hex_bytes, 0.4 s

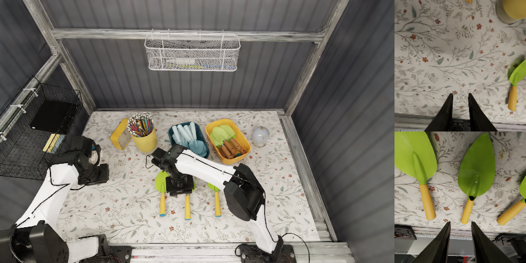R -62 808 313, 3 99 -14, 99 0 15, 39. L -377 766 360, 1 97 24, 99 -5 16, 28. Camera 893, 0 79 62, 100 0 0

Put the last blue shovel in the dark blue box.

73DD5175A78F91B7C5921800800800800800800B2F
